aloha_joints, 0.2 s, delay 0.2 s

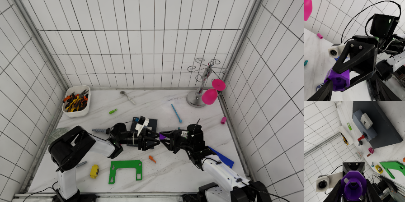R joints 16 63 23 12 -40 102, 263 -115 158, 47 81 -35, -59 -1 -81, 37. L joints -42 112 43 69 50 -34, 247 -86 168, -3 -100 1, -83 3 56, 66. Camera -126 -65 893, 65 0 -76, 0 -100 -1
[-0.725, 1.952, 0.745, 1.209, 0.867, -0.588, 0.71, 0.282, 1.095, 0.399, 0.216, -0.696, 1.788, 0.39]

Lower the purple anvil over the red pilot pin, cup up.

[-0.696, 1.942, 0.725, 1.170, 0.826, -0.581, 0.73, 0.281, 1.092, 0.402, 0.220, -0.699, 1.791, 0.00]
